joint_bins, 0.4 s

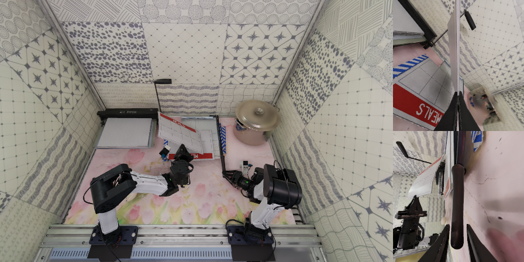R joints -16 99 11 50 -66 44, 273 -220 43, 56 79 -27, -1 -32 -95, 32. L joints -59 107 51 54 -61 -54, 356 9 184, 100 5 -5, 7 -61 79, 3. Camera -121 -52 888, 64 -1 -77, 0 -100 1

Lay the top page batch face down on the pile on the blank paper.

128 128 128 128 128 128 87 146 90 112 107 145 186 2
